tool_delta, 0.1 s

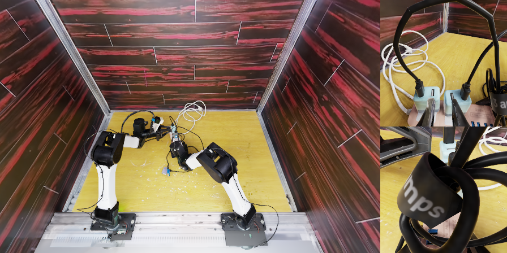R -92 861 550, -26 49 83, 95 0 30, 49. L -141 792 620, 90 19 38, 40 -5 -92, 23. Camera 891, -1 78 63, 100 1 0

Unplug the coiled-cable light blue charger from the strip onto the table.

R491501501500496499456 L503475497499501502501
